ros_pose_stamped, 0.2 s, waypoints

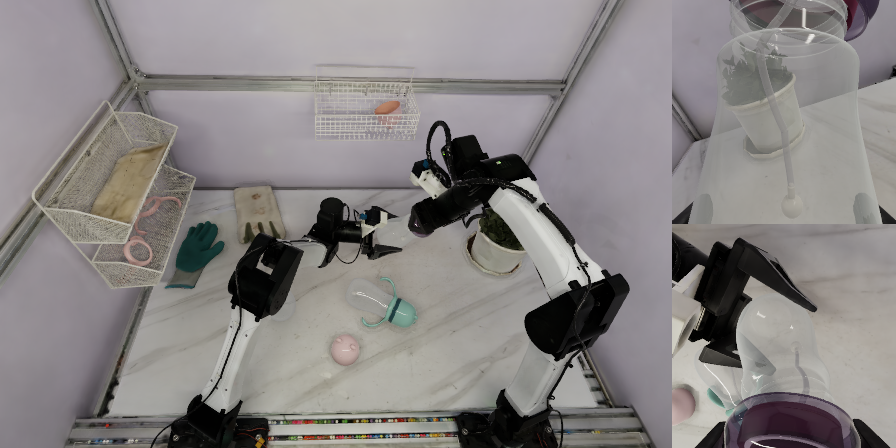R 382 -146 259, 32 30 -90, 51 -86 -11, 67. L 423 -103 160, -8 -100 -1, -95 8 -31, 78. Camera -143 82 870, 65 -3 -76, -2 -100 2
right_pose: {position: {x: 0.3825, y: -0.1456, z: 0.2588}, orientation: {x: -0.942, y: -0.246, z: -0.199, w: 0.108}}
right_gripper: {position: 0.0675}
left_pose: {position: {x: 0.4227, y: -0.1026, z: 0.1599}, orientation: {x: 0.396, y: -0.591, z: 0.552, w: 0.436}}
left_gripper: {position: 0.0779}

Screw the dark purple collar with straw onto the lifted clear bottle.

right_pose: {position: {x: 0.3833, y: -0.1457, z: 0.2606}, orientation: {x: -0.951, y: -0.204, z: -0.198, w: 0.118}}
right_gripper: {position: 0.0267}
left_pose: {position: {x: 0.4234, y: -0.1027, z: 0.1589}, orientation: {x: 0.402, y: -0.588, z: 0.552, w: 0.433}}
left_gripper: {position: 0.0372}
